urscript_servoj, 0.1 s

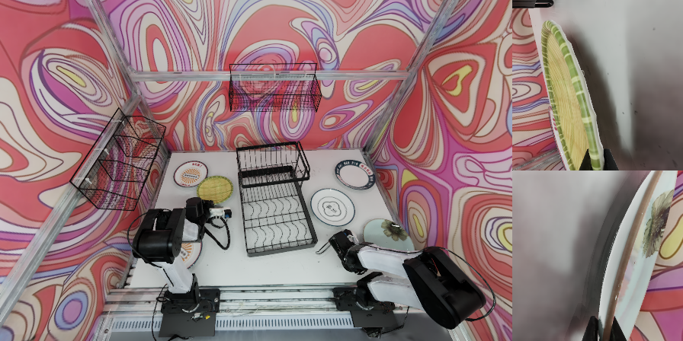R joints 24 72 10 -29 58 -2, 151 -393 21, 32 -78 -53, 26 -47 84, 6. L joints -1 100 24 45 7 95, 387 280 28, 84 -12 -53, -52 8 -85, 5. Camera -117 67 877, 63 0 -77, -1 -100 -1
servoj([0.4126, 1.2604, 0.1789, -0.5124, 1.0039, -0.0268]) # right
rq_move(238) # right
servoj([-0.0177, 1.7530, 0.4158, 0.7863, 0.1225, 1.6575]) # left
rq_move(239) # left

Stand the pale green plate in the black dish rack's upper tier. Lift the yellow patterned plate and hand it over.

servoj([0.4122, 1.2671, 0.1853, -0.4818, 0.9881, -0.0278]) # right
rq_move(255) # right
servoj([-0.0181, 1.7555, 0.4142, 0.7843, 0.1152, 1.6525]) # left
rq_move(255) # left
